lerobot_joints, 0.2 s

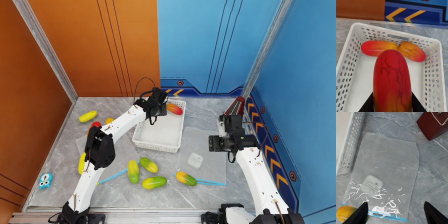R joints 1 66 59 -53 0 -1, 281 -296 189, 51 1 -86, 4 -100 1, 81. L joints -36 137 128 -43 -16 -32, 519 -16 146, 65 -13 -75, -3 -99 15, 44. Camera -136 -58 890, 65 -1 -76, 0 -100 1
{"right_j1.pos": 1.4, "right_j2.pos": 66.2, "right_j3.pos": 59.1, "right_j4.pos": -53.5, "right_j5.pos": -0.1, "right_j6.pos": -0.6, "right_grip.pos": 86, "left_j1.pos": -36.3, "left_j2.pos": 136.8, "left_j3.pos": 127.9, "left_j4.pos": -42.9, "left_j5.pos": -15.6, "left_j6.pos": -31.8, "left_grip.pos": 47}

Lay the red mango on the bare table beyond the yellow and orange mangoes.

{"right_j1.pos": 1.4, "right_j2.pos": 66.2, "right_j3.pos": 59.1, "right_j4.pos": -53.5, "right_j5.pos": -0.1, "right_j6.pos": -0.6, "right_grip.pos": 87, "left_j1.pos": -26.0, "left_j2.pos": 130.9, "left_j3.pos": 119.2, "left_j4.pos": -39.2, "left_j5.pos": -9.6, "left_j6.pos": -23.3, "left_grip.pos": 35}
